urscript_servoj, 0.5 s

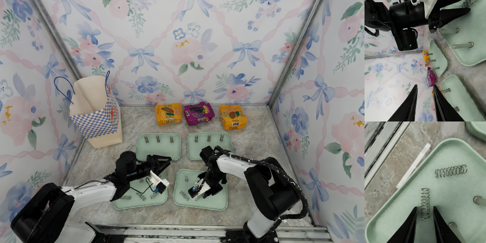R joints 27 96 50 -47 -24 -97, 187 -130 21, -24 34 -91, 83 55 -1, 31. L joints -33 84 29 38 30 102, 284 21 152, 42 -87 -25, -7 25 -97, 30. Camera -103 -56 878, 64 1 -76, -3 -100 -3
servoj([0.4757, 1.6694, 0.8656, -0.8248, -0.4167, -1.6974]) # right
rq_move(170) # right
servoj([-0.5763, 1.4577, 0.5100, 0.6600, 0.5159, 1.7803]) # left
rq_move(173) # left

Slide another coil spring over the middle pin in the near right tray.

servoj([0.4757, 1.6731, 0.8656, -0.8187, -0.4167, -1.6942]) # right
rq_move(255) # right
rq_move(170) # left
